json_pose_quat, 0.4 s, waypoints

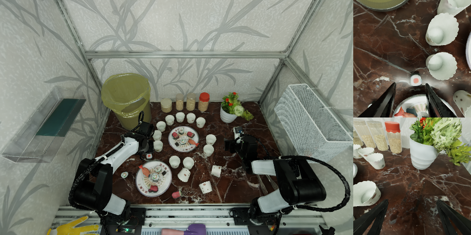R 382 -272 70, 88 7 -46, 13 -99 9, 94. L 310 232 72, 33 6 -94, 11 -99 -2, 54. Camera -115 56 875, 63 0 -77, 0 -100 0
{"right": {"position": [0.382, -0.272, 0.070], "rotation": [0.007, 0.852, 0.078, 0.518], "gripper": 0.094}, "left": {"position": [0.310, 0.232, 0.072], "rotation": [0.022, -0.984, -0.053, -0.170], "gripper": 0.054}}

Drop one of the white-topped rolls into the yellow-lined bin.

{"left": {"position": [0.303, 0.217, 0.077], "rotation": [0.009, -0.992, -0.048, -0.120], "gripper": 0.052}}
